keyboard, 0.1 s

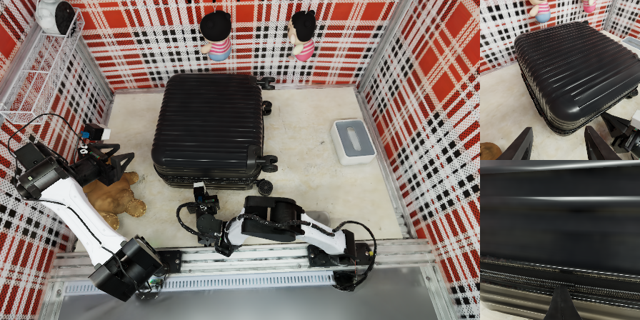R -134 834 393, -15 -1 99, 99 -1 15, 0. L -315 614 382, 49 43 76, 84 -2 -54, 49. Camera 930, 0 86 50, 100 1 0

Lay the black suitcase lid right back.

R> a1 r5 s1 j1
